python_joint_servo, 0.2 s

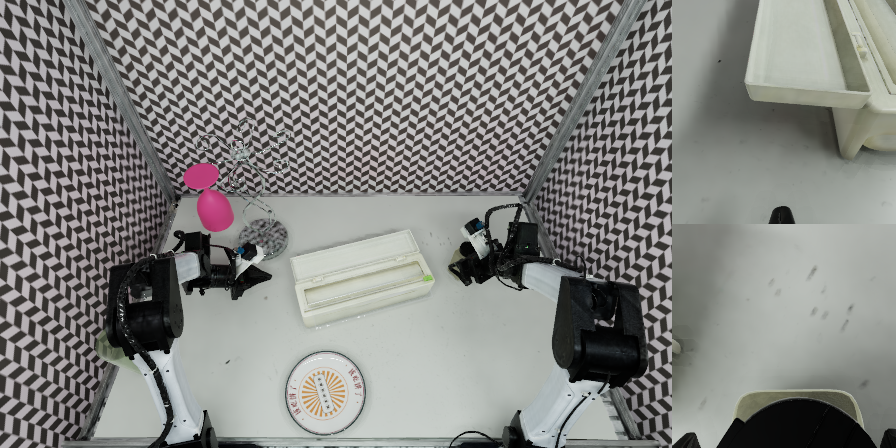R joints -9 104 59 -7 -28 -32, 444 -295 71, 60 37 -71, 52 -85 0, 90. L joints 10 117 69 -28 63 75, 401 222 64, 24 -86 -45, -96 -28 2, 0. Camera -103 34 888, 64 1 -77, 0 -100 -1
right.servo_j([-0.157, 1.819, 1.034, -0.119, -0.488, -0.552])
right.gripper.move(0.090)
left.servo_j([0.172, 2.050, 1.196, -0.489, 1.100, 1.313])
left.gripper.move(0.000)

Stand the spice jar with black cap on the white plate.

right.servo_j([-0.152, 1.851, 1.054, -0.109, -0.485, -0.534])
